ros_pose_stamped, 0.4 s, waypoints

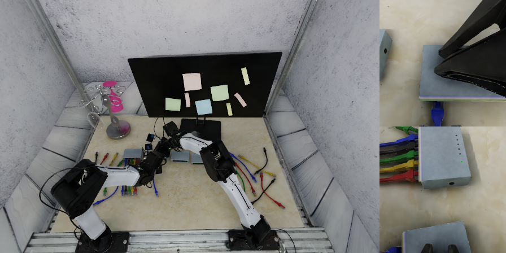R 418 139 41, 3 76 -65, 100 -8 -4, 11. L 352 143 43, 73 7 -68, 11 -99 1, 18. Camera -146 -47 877, 67 -1 -74, -1 -100 -1
right_pose: {position: {x: 0.4181, y: 0.1392, z: 0.0406}, orientation: {x: -0.673, y: -0.612, z: -0.293, w: 0.295}}
right_gripper: {position: 0.0112}
left_pose: {position: {x: 0.3520, y: 0.1434, z: 0.0434}, orientation: {x: -0.915, y: -0.052, z: -0.401, w: 0.015}}
left_gripper: {position: 0.0177}

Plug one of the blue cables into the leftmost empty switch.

right_pose: {position: {x: 0.4276, y: 0.1409, z: 0.0687}, orientation: {x: -0.664, y: -0.611, z: -0.312, w: 0.299}}
left_pose: {position: {x: 0.3519, y: 0.2061, z: 0.0733}, orientation: {x: -0.916, y: -0.059, z: -0.395, w: 0.028}}
left_gripper: {position: 0.0231}
